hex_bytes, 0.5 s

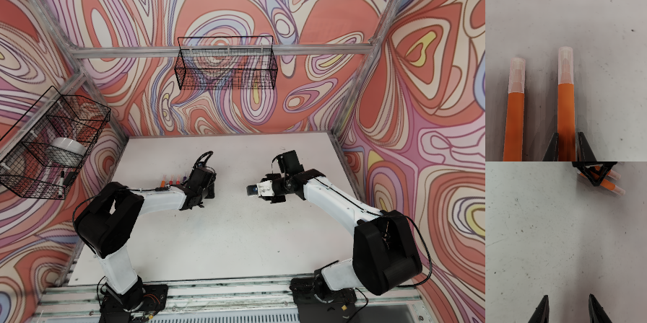R 63 670 397, -57 78 28, -15 -43 89, 36. L -165 767 479, 4 75 66, 100 -4 -1, 14. Camera 792, -1 78 63, 100 1 0

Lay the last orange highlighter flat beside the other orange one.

8008008008008008009B97FE7F97FB8097FE807FFF
